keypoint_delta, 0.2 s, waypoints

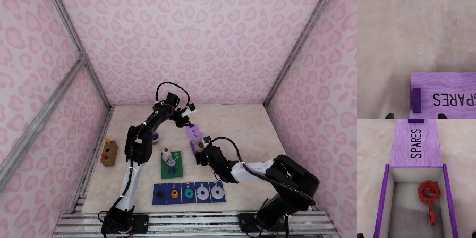R 133 810 447, -24 57 79, 96 0 29, 91. L 52 779 628, 68 71 19, 27 -1 -96, 39. Camera 884, -1 77 64, 100 1 0

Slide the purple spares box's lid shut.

R496505501498500501507500501 L500500500501500496499500504
